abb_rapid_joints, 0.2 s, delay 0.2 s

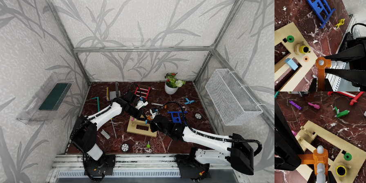R joints 57 70 40 -14 14 30, 223 -40 139, 60 44 -67, 43 -88 -20, 15. L joints -34 94 69 -40 45 -5, 238 2 166, -15 -75 -64, -58 -46 67, 10. Camera -119 46 888, 64 1 -77, 0 -100 -1
T_ROB_R: MoveAbsJ [56.6,70.2,40.2,-14.4,14.4,29.6], vmax, fine, tool0;
T_ROB_R: g_MoveTo 15.2;
T_ROB_L: MoveAbsJ [-34.0,93.7,69.0,-40.3,45.0,-5.3], vmax, fine, tool0;
T_ROB_L: g_MoveTo 9.8;

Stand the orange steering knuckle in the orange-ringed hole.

T_ROB_R: g_MoveTo 27.7;
T_ROB_L: MoveAbsJ [-34.0,93.7,69.0,-40.3,45.0,-5.2], vmax, fine, tool0;
T_ROB_L: g_MoveTo 0.0;
